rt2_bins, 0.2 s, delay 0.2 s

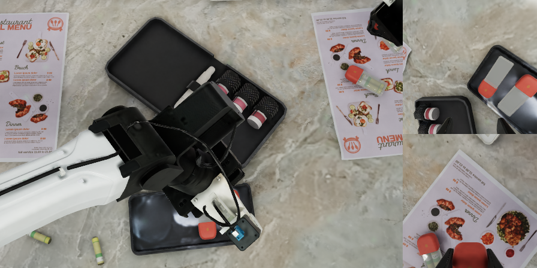R 495 -309 95, 32 19 -93, 70 -71 10, 29. L 201 -41 121, 1 -46 -89, -58 72 -38, 40. Camera 3 -4 850, 36 0 -93, 0 -100 0

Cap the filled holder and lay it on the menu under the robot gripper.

0 127 128 117 129 128 128 255 127 122 127 150 122 97 145
